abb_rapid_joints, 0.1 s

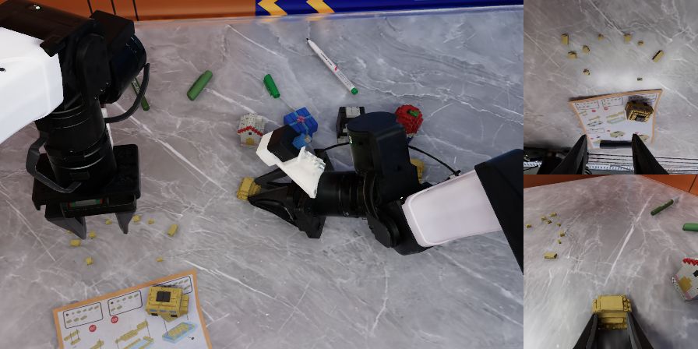R joints 25 128 60 32 -43 -23, 404 1 14, 28 86 -42, 95 -32 -2, 26. L joints -21 109 93 -82 4 -29, 298 178 118, -15 -1 -99, 15 -99 -2, 42. Camera -13 17 703, 54 -2 -84, -1 -100 2
T_ROB_R: MoveAbsJ [24.6,128.0,60.5,32.2,-42.6,-23.4], vmax, fine, tool0;
T_ROB_R: g_MoveTo 25.7;
T_ROB_L: MoveAbsJ [-21.5,109.0,93.0,-81.8,4.2,-29.0], vmax, fine, tool0;
T_ROB_L: g_MoveTo 42.1;

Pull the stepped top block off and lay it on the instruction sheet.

T_ROB_R: MoveAbsJ [28.6,117.0,50.0,35.6,-35.5,-17.8], vmax, fine, tool0;
T_ROB_R: g_MoveTo 0.0;
T_ROB_L: MoveAbsJ [-24.7,110.9,96.3,-82.7,7.0,-42.6], vmax, fine, tool0;
T_ROB_L: g_MoveTo 43.0;
